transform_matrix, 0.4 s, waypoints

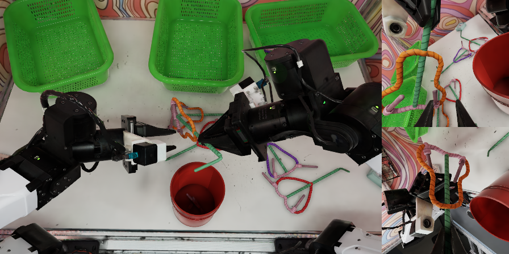R 177 -29 266, 3 81 -59, -31 -55 -77, 7. L 207 41 193, 22 -93 -30, -82 -1 -57, 26. Camera -16 15 690, 45 -3 -89, -1 -100 3
right matrix: 0.950 -0.309 0.032 0.177 -0.207 -0.551 0.808 -0.029 -0.232 -0.775 -0.588 0.266; gripper: 0.007
left matrix: -0.524 -0.823 0.218 0.207 -0.372 -0.009 -0.928 0.041 0.766 -0.568 -0.302 0.193; gripper: 0.026

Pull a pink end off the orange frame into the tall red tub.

right gripper: 0.004
left matrix: -0.548 -0.797 0.253 0.218 -0.380 -0.033 -0.924 0.028 0.745 -0.603 -0.285 0.199
